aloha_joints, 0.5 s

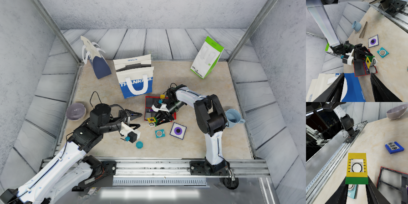R joints 27 128 86 -75 -66 -93, 240 -20 84, -55 75 -36, 82 41 -40, 36. L joints -33 55 42 -21 34 78, 200 69 222, 29 -84 -45, -62 19 -76, 56. Camera 0 0 850, 43 0 -90, 0 -100 0
[-0.569, 0.952, 0.731, -0.367, 0.595, 1.363, 0.61, 0.463, 2.226, 1.493, -1.313, -1.150, -1.629, 0.39]

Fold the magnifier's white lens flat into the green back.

[-0.600, 1.152, 0.357, 0.264, 0.606, 1.414, 0.61, 0.472, 2.214, 1.480, -1.376, -1.222, -1.689, 0.00]
